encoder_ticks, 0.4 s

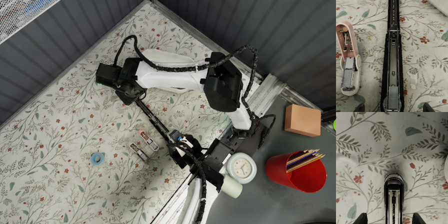R joints 26 122 100 -56 8 33, 422 -119 74, 24 -3 -97, -13 -99 0, 41. L joints -84 115 75 -34 -50 -70, 170 -89 70, 78 -10 -62, -13 -99 0, 59. Camera 139 -8 760, 18 -21 -96, -76 -65 0
2349,3433,3190,1408,2140,2421,41,1093,3353,2900,1658,1484,1254,59

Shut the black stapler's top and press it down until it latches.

2349,3440,3128,1476,2141,2426,42,1081,3412,2809,1896,1350,1328,60
